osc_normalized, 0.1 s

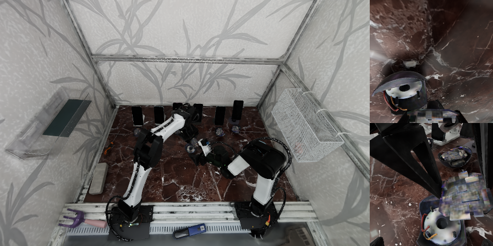R 312 -28 45, 61 71 -36, 70 -70 -18, 94. L 374 -12 75, 1 -33 -94, 60 -76 27, 43. Camera -122 76 854, 63 -5 -78, -4 -100 3

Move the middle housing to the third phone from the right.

[0.011, 0.016, -0.011, -0.014, -0.022, 0.002, -0.98, 0.004, -0.010, -0.011, 0.024, 0.007, 0.005, 0.21]
